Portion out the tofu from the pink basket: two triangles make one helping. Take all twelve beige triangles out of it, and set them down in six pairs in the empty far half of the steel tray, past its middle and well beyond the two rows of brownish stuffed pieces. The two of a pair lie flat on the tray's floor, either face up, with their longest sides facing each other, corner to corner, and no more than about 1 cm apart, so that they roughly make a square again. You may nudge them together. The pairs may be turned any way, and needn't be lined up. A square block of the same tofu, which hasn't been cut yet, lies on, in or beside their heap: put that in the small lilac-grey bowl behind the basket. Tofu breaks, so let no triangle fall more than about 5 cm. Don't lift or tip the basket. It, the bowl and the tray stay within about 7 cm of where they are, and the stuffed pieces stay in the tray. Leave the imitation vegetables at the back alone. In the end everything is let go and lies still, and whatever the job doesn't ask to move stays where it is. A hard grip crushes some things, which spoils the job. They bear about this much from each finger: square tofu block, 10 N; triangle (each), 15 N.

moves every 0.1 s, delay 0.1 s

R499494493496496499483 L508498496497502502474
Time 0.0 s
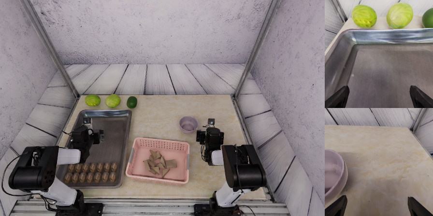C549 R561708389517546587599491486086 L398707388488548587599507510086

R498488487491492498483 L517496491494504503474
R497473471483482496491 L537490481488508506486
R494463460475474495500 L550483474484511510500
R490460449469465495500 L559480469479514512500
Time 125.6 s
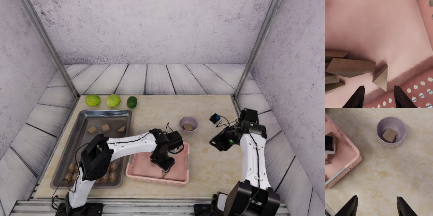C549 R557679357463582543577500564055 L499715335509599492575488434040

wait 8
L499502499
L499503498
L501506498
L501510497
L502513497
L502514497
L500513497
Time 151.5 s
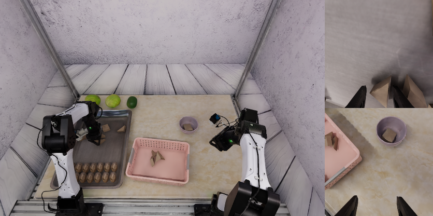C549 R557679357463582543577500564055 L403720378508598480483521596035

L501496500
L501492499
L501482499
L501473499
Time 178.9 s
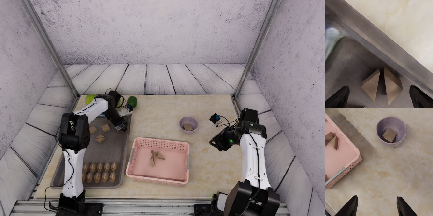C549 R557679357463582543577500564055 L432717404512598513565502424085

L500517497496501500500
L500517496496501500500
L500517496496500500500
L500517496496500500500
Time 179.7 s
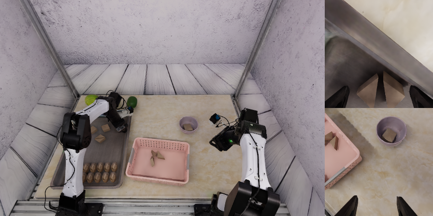C549 R557679357463582543577500564055 L432721403512599510564500423085

hold
L501500500500500500467
L501500500500500500467
L500499500500500500482
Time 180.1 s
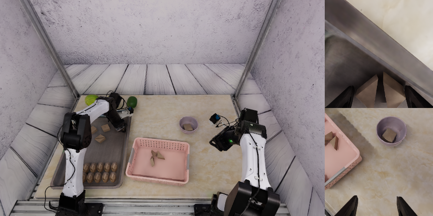C549 R557679357463582543577500564055 L432721403513599509564499423054

hold
hold
hold
L500499501500500500517
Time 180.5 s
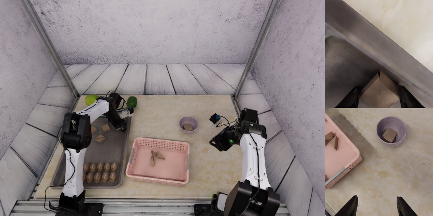C549 R557679357463582543577500564055 L432721403513599509564499423053

L500499501500500500517
L499499501500500500509
L500498502
L500497502
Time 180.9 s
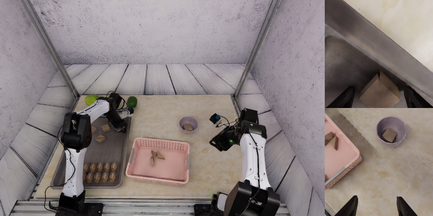C549 R557679357463582543577500564055 L432722403513599509564499423069

L500498502
hold
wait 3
L499496499
L500492499
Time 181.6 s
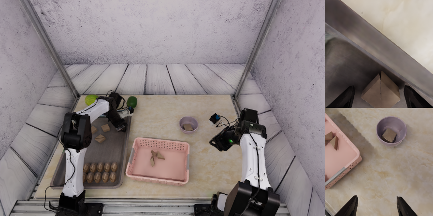C549 R557679357463582543577500564055 L432721404513599510564499423069

L500481499
L500472499
L507458492500496501500
L514449484500493502500
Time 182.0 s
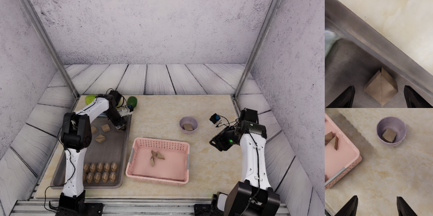C549 R557679357463582543577500564055 L432717404513599509564499423069

L528439470499487504500
L538428461500483505500
L546435452501479506500
L549450445501476507500
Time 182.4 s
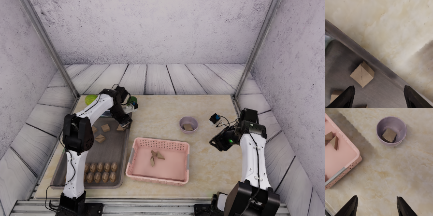C549 R557679357463582543577500564055 L444704397510599508570498429069

L549471439500473508467
L549486437499472508467
L548494438500471509482
L548493442502470508500
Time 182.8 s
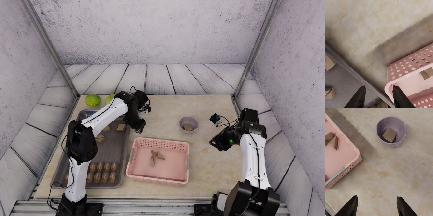C549 R557679357463582543577500564055 L466696378503600507581502441037

L546492445504469508500
L546493448505469508500
L534513463505469508500
L519536474504470510500
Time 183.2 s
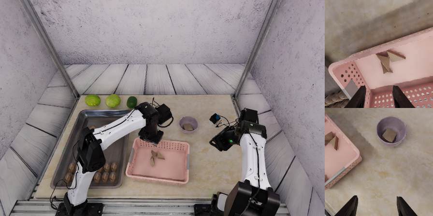C549 R557679357463582543577500564055 L486694358497600508591506459036

L499547490503474510500
L488547504504479508500
L488532511505486505500
L492518513506492502500
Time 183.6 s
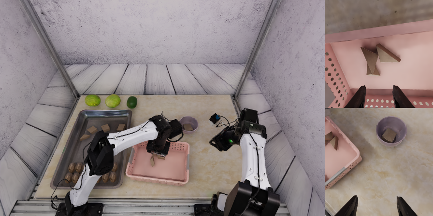C549 R557679357463582543577500564055 L489708351487599505597514479036

L494508513506495501500
L492505510505496502500
L491503508504497503500
L491502507504498503500
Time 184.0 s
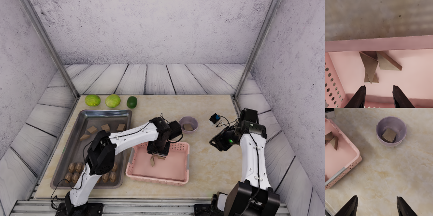C549 R557679357463582543577500564055 L490710352488599506598513482036

L491502507504498503500
L490502506503498503500
L491500505503498503500
L495498504502499502500
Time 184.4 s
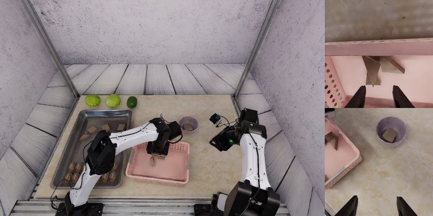C549 R557679357463582543577500564055 L488711353486599507597515483036

L498497502
L500497500
L500497500
L500497499
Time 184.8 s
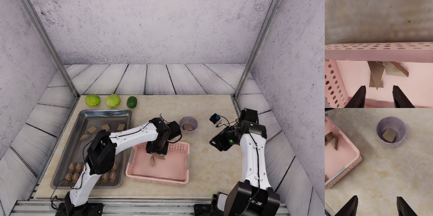C549 R557679357463582543577500564055 L487711354485598509597517484036

L501498499
L501498499
L500498499
L500498499
L500498499
L501498499
L501498499
L501498500
L501498500
L502498500
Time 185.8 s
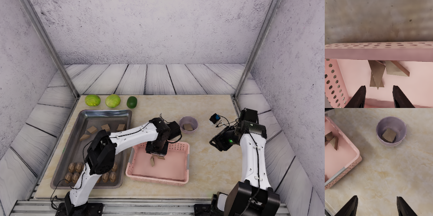C549 R557679357463582543577500564055 L487711354484598509597517484036

L501500501
L500502502
L499506503
L498511505
L497516505
L495520503
L496519501
L498515501
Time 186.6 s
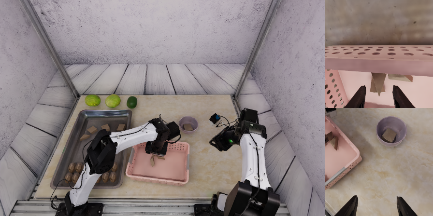C549 R557679357463582543577500564055 L486714355484598509597517485036

L500509502
L500506502
L500505502
L499505501
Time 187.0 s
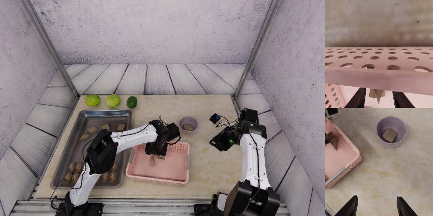C549 R557679357463582543577500564055 L486715355485598509597517485036

L499504501
L499503500
hold
hold
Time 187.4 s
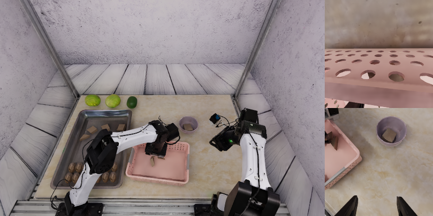C549 R557679357463582543577500564055 L486717355485598509597517484036

hold
hold
L500499499500499499479
L500499499500499499479
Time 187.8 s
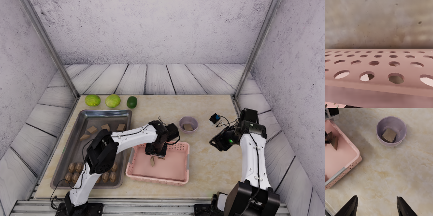C549 R557679357463582543577500564055 L486717355485598509597516484032

L500499500500499500489
L501498500
L501498500
L501498500
L501494500501500499500
L501491500
L501479500504499494500
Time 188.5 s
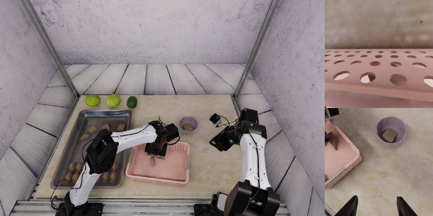C549 R557679357463582543577500564055 L486717355485598509597516484017

L501468500508499491500
L501466501509499489500
L503471503509500490500
L504487503506500494500
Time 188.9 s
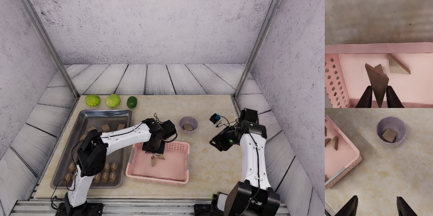C549 R557679357463582543577500564055 L485705355495599516599507486017

L503500503503500498500
L502507502
L502507502
L501507501
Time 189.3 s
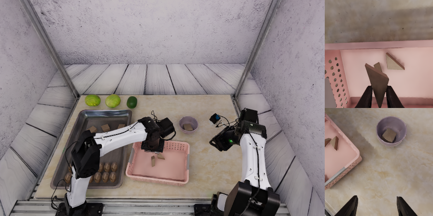C549 R557679357463582543577500564055 L486704355497598517599505486017

L501506501
L501506501
L501504501
L500504501
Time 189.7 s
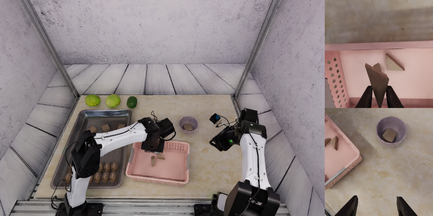C549 R557679357463582543577500564055 L486704355498598518599505486017

L499504501
L499503501
L499503501
L499503500
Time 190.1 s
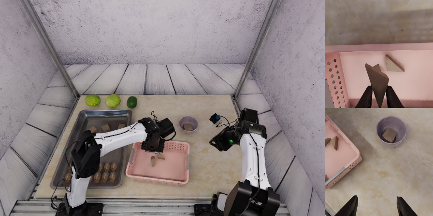C549 R557679357463582543577500564055 L486705356498598519599505486017

L499503500
L500503500
L500503500
hold
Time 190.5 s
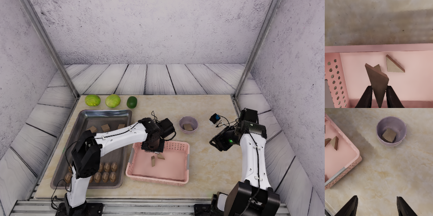C549 R557679357463582543577500564055 L486705356497598519599506486017

hold
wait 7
L501488500
L500477500
L495457502500503499500
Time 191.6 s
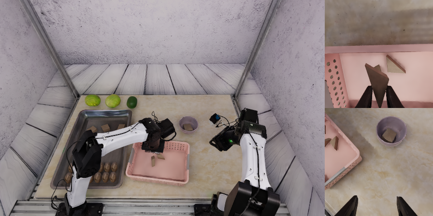C549 R557679357463582543577500564055 L486705356497598518599506486017

L488443501499505499500
L464451503498513499500
L440462505497519499500
L419476507496525498500
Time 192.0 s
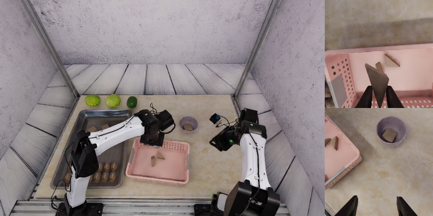C549 R557679357463582543577500564055 L483693358500598519598504481017

L416483509496530496500
L422489510497534494500
L429492511499537492500
L432493511501539491500
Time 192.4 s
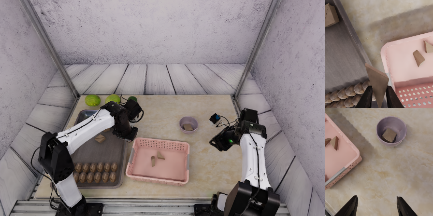C549 R557679357463582543577500564055 L452689363502599513593503463017

L432493511502541490500
L432492512503541489500
L433492511504542489500
L434493509504542488500
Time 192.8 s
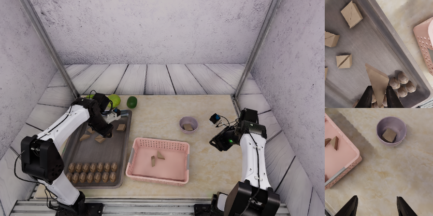C549 R557679357463582543577500564055 L421689370512599510577497436017

L435493509505543488500
L436494512506543488500
L436495511506542488500
L443501508507540488500
